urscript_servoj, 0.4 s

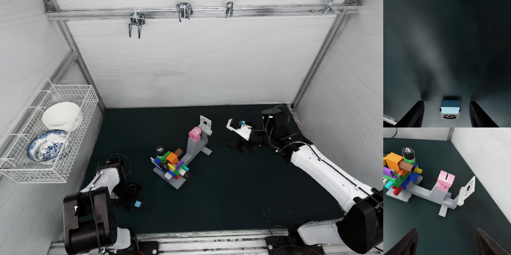R joints 20 78 65 -23 -29 -38, 345 -89 247, 49 70 -52, 87 -41 28, 71. L joints 11 82 39 -54 9 -57, 179 315 18, -8 -18 -98, 94 -35 -1, 60. Camera -129 82 875, 64 -2 -77, -4 -100 -1
servoj([0.3496, 1.3643, 1.1426, -0.3953, -0.5056, -0.6582]) # right
rq_move(53) # right
servoj([0.1983, 1.4330, 0.6875, -0.9393, 0.1638, -0.9934]) # left
rq_move(84) # left

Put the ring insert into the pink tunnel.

rq_move(50) # right
servoj([0.1945, 1.4321, 0.6879, -0.9289, 0.1696, -0.9931]) # left
rq_move(87) # left
